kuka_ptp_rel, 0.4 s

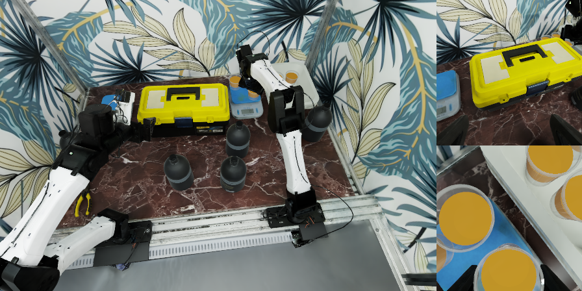R joints 10 139 129 -59 20 44, 555 -254 86, 37 -27 -89, -60 -80 0, 63. L joints -24 50 52 -29 -1 0, 289 184 279, 82 -33 -47, -38 -93 0, 86. Camera -181 -28 852, 51 -4 -86, -10 -99 -2

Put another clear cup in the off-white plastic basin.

R: PTP_REL {A1 -0.13, A2 1.06, A3 9.77, A4 -9.00, A5 -0.38, A6 -0.20}
R: GRIP(58.7)
